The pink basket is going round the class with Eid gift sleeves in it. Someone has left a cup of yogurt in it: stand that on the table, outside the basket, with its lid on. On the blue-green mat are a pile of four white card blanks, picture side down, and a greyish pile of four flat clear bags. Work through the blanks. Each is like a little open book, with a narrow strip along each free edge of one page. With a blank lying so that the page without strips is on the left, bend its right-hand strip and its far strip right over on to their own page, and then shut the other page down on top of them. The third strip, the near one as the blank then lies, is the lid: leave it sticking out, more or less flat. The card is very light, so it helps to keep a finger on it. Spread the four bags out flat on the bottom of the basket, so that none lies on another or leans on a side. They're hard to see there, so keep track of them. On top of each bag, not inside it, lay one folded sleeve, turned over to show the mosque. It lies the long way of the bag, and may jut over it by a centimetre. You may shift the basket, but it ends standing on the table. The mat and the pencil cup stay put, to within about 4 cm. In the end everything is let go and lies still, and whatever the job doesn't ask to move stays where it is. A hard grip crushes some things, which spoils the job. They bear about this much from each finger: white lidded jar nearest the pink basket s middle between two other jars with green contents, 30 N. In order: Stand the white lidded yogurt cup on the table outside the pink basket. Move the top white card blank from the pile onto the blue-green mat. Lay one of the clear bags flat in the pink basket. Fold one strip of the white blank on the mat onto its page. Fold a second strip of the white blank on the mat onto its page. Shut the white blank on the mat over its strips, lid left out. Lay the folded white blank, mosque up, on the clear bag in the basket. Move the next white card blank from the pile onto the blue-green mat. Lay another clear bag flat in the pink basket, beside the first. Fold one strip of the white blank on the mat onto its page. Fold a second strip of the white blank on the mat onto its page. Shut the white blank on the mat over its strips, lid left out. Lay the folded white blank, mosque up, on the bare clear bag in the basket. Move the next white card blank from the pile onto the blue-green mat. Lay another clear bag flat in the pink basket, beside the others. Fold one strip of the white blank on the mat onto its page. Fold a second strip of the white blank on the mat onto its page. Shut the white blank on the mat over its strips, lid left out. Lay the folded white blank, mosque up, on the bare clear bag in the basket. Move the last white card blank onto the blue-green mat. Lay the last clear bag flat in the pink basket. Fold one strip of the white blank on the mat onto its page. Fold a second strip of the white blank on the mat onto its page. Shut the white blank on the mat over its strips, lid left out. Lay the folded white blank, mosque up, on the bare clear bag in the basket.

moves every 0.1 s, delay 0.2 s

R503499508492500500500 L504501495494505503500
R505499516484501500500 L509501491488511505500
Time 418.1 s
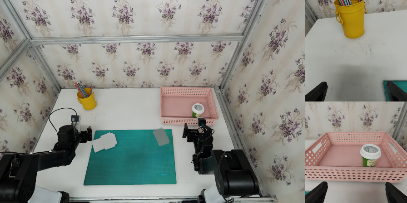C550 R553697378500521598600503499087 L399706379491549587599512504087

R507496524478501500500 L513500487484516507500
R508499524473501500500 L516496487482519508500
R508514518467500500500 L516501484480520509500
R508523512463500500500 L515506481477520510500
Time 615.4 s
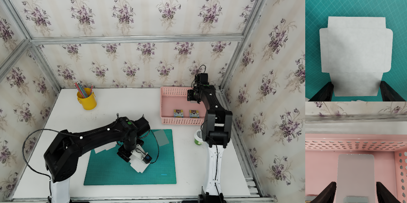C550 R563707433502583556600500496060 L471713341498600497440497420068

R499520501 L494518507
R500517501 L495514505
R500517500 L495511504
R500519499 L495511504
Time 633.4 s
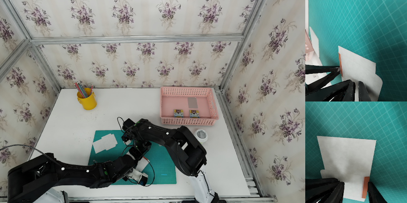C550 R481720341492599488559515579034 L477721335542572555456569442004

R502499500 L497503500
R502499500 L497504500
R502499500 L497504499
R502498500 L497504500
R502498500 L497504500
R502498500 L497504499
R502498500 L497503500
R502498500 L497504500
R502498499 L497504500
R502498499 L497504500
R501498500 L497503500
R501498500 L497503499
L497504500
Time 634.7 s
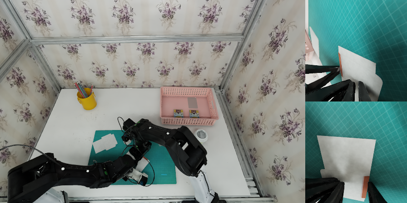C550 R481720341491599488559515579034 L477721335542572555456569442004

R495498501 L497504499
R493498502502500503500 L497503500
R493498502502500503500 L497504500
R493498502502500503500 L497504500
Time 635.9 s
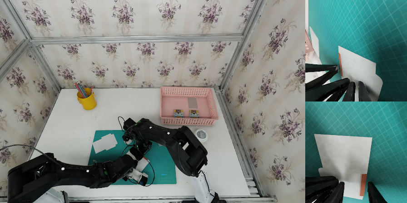C550 R482720342492599489560514579034 L477721335542572555456569442004

R500500500500500499492 L497503500
R500500500500500499492 L497504500
R501500500500500499487 L497504500
R501500500500500499491 L497504499
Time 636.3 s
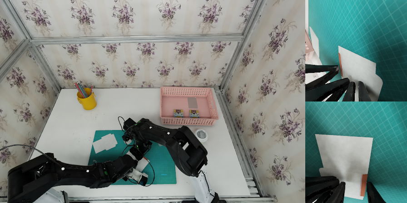C550 R482719342492599489560514579029 L477721335542572555456569442004

R501500500500500499495 L497504499
L497503500
L497504499
L497504499
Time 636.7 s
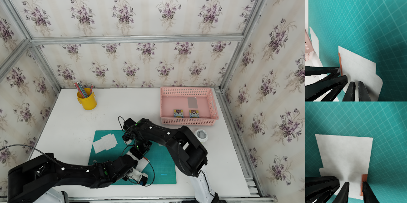C550 R482719342492599489560514579019 L477721335542572555456569442004

R500500501501500500492 L497503500
R500500501501500500492 L497503499
R499500501501500500490 L497504499
R499500501501500500494 L497504500
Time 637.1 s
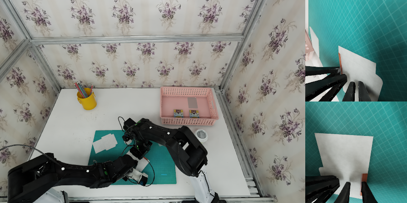C550 R482719341492599488560514579014 L477721335542572555456569442004

L497503499
L497503499
L497503500
L497504499
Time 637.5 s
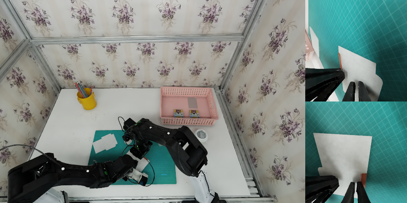C550 R482720342493599489560513579002 L477721335542572555456569442004

L497503499
L497503500
R501488503500502501500 L497504499
R503477505500505501500 L497503499
R505468507500507501500 L497503499
R507463506500508501500 L497503499
R510472502498514500505 L497504499
R512482498497520500505 L497503499
R511494493496525499507 L497503499
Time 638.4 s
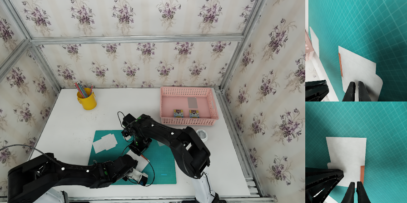C550 R481711344489599492563513576002 L477721335542572555456569442004

R510501491496528500506 L497503499
R510505490496529500507 L497504499
R507506492497530501500 L497503499
R504505494498530502506 L497503499
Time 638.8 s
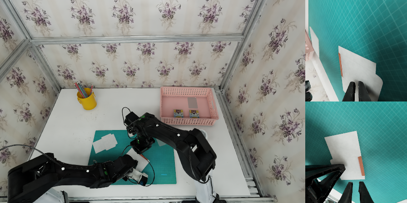C550 R484708342488599493581514558010 L477721335542572555456569442004

R503504495499531503505 L497503499
R503504495499531503507 L497503500
R503504495500530503505 L497504499
R502505495500530502507 L497504499
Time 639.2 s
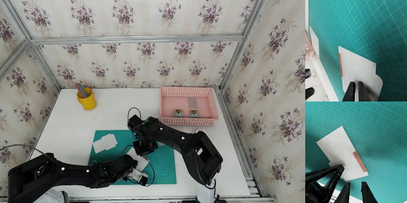C550 R486709340486599496592515535017 L477721335542572555456569442004

R502505495500530502505 L497503499
R503506496500530502507 L497503499
R505506496500530502500 L497504499
R505506497500530501506 L497503499
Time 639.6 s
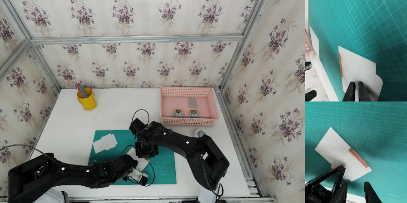C550 R486709337482598500598518508025 L477721335542572555456569442004

R505505497500530501500 L497504499
R505506497501530501507 L497504499
R506506497501531501505 L497503499
R507506497501531501507 L497503499
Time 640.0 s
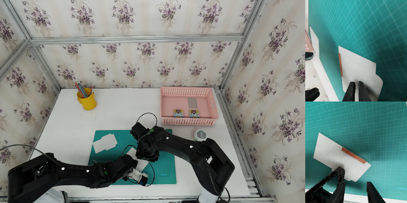C550 R487710335481598504596519481033 L477721335542572555456569442004

R506506498501531501505 L497503500
R505509499500528500506 L497504499
R505512500500526500500 L497503499
R503517503501519499500 L497503499
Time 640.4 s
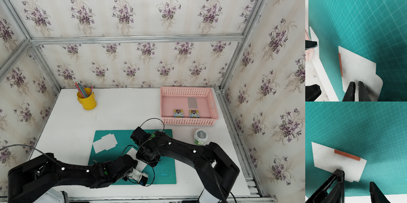C550 R488711333482598509587520455041 L477721335542572555456569442004

R502520504501512499500 L497503499
R500520505501506499500 L497503499
R501519505501503498500 L497503500
R503521503500502496500 L497503499
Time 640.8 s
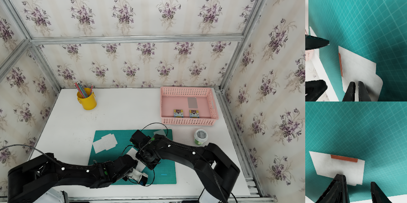C550 R487713333481597513578522441043 L477721335542572555456569442004

R504521502499502496500 L497503499
R504522502499501496500 L497504499
R504521501499501496500 L497504499
R505521501499500496500 L497503499
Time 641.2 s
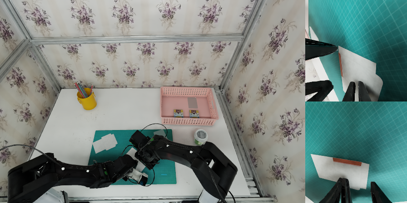C550 R486715334481597514576524440043 L477721335542572555456569442004

R505520501499500496500 L497503499
R505518500499500496500 L497503499
R506517499499501495500 L497503499
R507515499499501495500 L497503499
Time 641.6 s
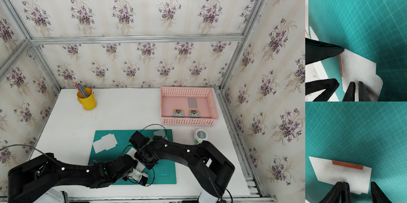C550 R485717335480597514576524440043 L477721335542572555456569442004

R508515499499500495500 L497503499
R508514499499500495500 L497503499
R508514499499500495500 L497503499
R507512499499500496500 L497503499
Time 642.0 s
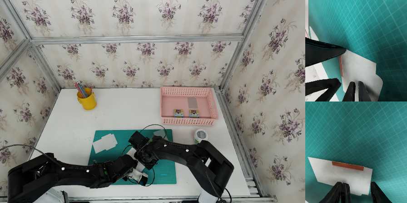C550 R485718335481597514576524440043 L477721335542572555456569442004

R505508499 L497503499
R503504500 L497503499
R503504500 L497503499
R499504503 L497503499
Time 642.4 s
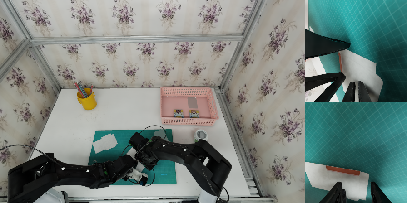C550 R486720335483598513576522439043 L477721335542572555456569442004

R495503505 L497503499
R491502508 L497503499
R487501511 L498502500
R486498511 L498502500
R485495512502501502500 L498502500
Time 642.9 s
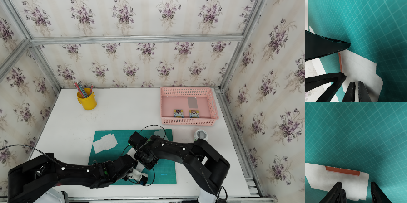C550 R486720335485598512577519439043 L477721335542573555457569442004

R485492512503501503500 L498502500
R485489512503500504500 L498502500
R485487512503500504495 L498502500
R485486511503500504495 L498502500
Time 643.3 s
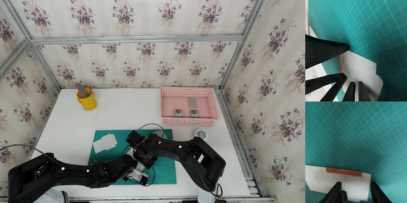C550 R486720335488599510577515438043 L477721335541573555456569442004

R485485511503500504494 L498502500
R484483512504500504494 L498502499
R484483511503500504494 L498502499
R484484511503500505494 L498502499
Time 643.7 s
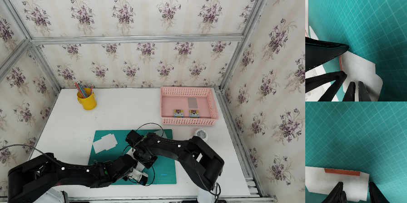C550 R486720335491599508578512438037 L477721335541573555457569442004

R484484511503500505494 L499502499
R487487508502500503494 L498502499
R492488505500500501494 L499502499
R495490502499500500494 L499502499
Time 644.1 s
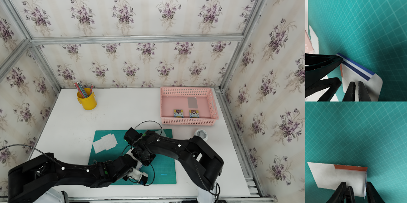C550 R483717338489599510577515438029 L477721336541573555457569442004

R500494498496500496538 L499502499
R503498496494500493540 L499502499
R503503496493500493523 L499502499
R503505496494500494500 L499502499
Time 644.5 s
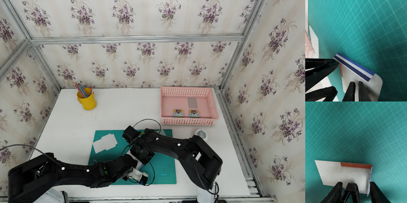C550 R482715339490599510577514438051 L477721336541573555457569442004

R502505497495500495500 L499502499
R500504498496500495500 L499502499
R498503500496500496500 L499502499
R499500499497500497500 L498502499
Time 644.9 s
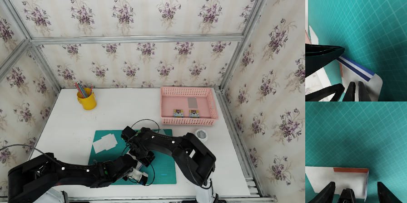C550 R483719338496600504578506438063 L477721336541573555457569442004

R500499499497500498500 L499502499
R500497498 L499502499
R499498499 L499502499
R499498499 L499502499
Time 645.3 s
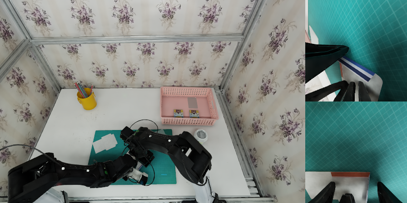C550 R483720338499600502578502438063 L477721336541573555457569442004

R498498500 L499502499
R498497500 L499502499
R498497500 L499502499
R498497500 L499502499
R498497500 L499502499
R498497500 L499502499
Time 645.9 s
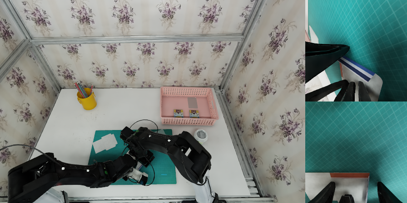C550 R483721338500600502578501438063 L477721336541573555457569442004

R499498499 L499502499
R500498498 L499502499
R501499498 L499502499
L499502499
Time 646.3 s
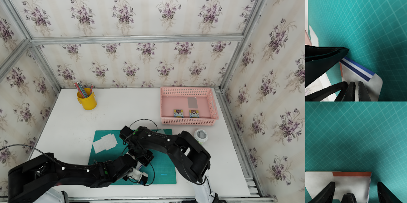C550 R482720338500600502578501438063 L477721336541573555457569442004

L499502499
L499502499
L499502499
R500499500500500499492 L499502499
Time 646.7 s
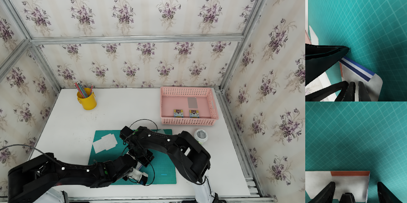C550 R483720338500600500578500438063 L477721336541573555457569442004

R500499500500500499492 L498502499
R500499501500500500484 L499502499
R500501501500500500484 L499502499
R501501500500500499486 L498502499
R500501500500500500493 L499502499
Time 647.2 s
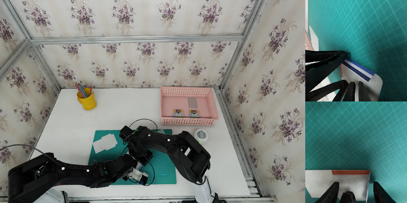C550 R482720338500600500578500438047 L477721336541573555457569442004

L499502499
R499501501 L499502499
R499501501 L499502499
R499501501 L499502499
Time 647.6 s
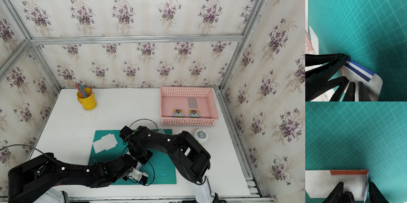C550 R483720337501600500578500438037 L477721336541573555457569442004

R499501501501500500492 L499502499
R499501501501500500492 L499502499
R498501502501500501484 L499502499
R499501502501500500484 L499502499
R501501500500500500485 L499502499
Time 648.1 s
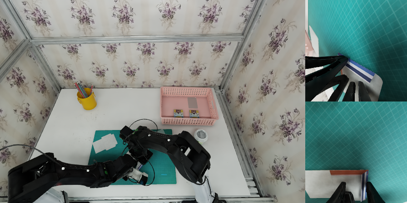C550 R483720337500600500578500438027 L477721336541573555457569442004

R502501499500500499493 L499502499
R503501498 L499502499
R503501498 L499502499
R503501498 L499502499
